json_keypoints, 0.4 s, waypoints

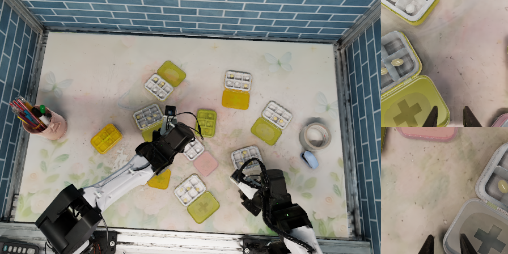R 189 -205 28, 27 35 -90, 79 -62 -1, 27. L 368 45 39, 57 -3 -82, -5 -100 0, 26. Camera 174 -27 948, 23 1 -97, 5 -100 0
{"right": {"points": [156.8, -247.4, 135.6, 170.6, -190.8, 28.1, 207.5, -219.6, 27.8]}, "left": {"points": [300.3, 49.3, 137.9, 367.1, 22.2, 39.3, 369.6, 68.4, 39.1]}}

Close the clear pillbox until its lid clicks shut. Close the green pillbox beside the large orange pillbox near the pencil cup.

{"right": {"points": [154.9, -248.7, 129.2, 169.2, -192.5, 21.6, 205.6, -221.5, 21.3]}, "left": {"points": [300.8, 50.8, 119.3, 364.3, 24.2, 18.1, 367.2, 71.3, 18.6]}}
